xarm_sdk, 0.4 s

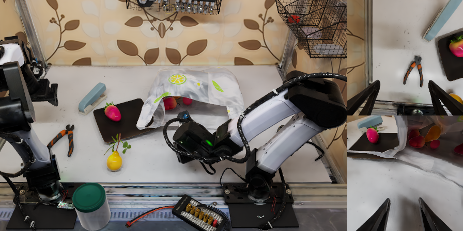R 160 -88 51, 74 34 -58, 44 -90 2, 53. L 252 381 151, 32 2 -95, 7 -100 0, 92. Camera -521 -55 756, 76 0 -65, 0 -100 0
right.set_servo_cartesian([160.0, -88.4, 50.7, 177.7, -54.4, 27.9])
right.set_gripper_position(486)
left.set_servo_cartesian([252.2, 381.3, 151.5, 179.9, -18.9, 4.2])
left.set_gripper_position(850)

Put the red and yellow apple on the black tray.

right.set_servo_cartesian([224.3, -84.2, 55.4, 179.5, -59.5, 17.8])
right.set_gripper_position(337)
left.set_servo_cartesian([252.2, 381.4, 151.3, 179.9, -18.9, 4.3])
